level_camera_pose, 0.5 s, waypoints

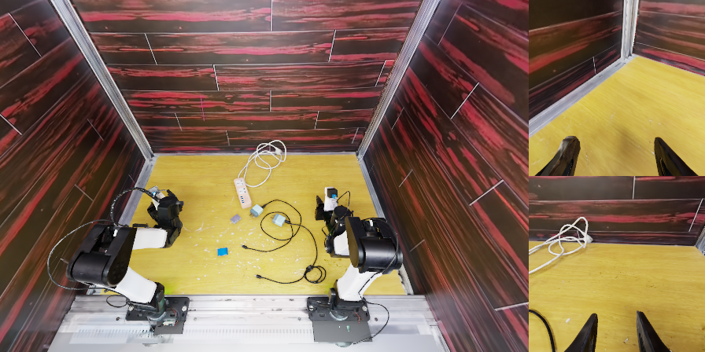R 234 783 514, -10 21 97, 99 1 10, 37. L -431 777 501, -57 30 76, 80 -1 60, 68. Camera 891, -1 78 63, 100 1 0
R559696378490521597599501510037 L392694375443530576580499560068

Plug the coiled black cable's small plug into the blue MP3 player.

R529702348440539570576501565036 L419701363473580553590501543067
